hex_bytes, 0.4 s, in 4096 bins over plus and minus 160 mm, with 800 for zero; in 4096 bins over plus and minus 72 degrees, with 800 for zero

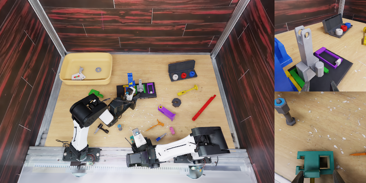R -4 924 212, -28 69 67, 91 -3 42, 40. L -13 902 489, 63 17 76, 77 0 -64, 28. Camera 981, -1 87 49, 100 1 0

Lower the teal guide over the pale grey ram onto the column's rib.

7FE8078168028027FC943800800800800800800B30
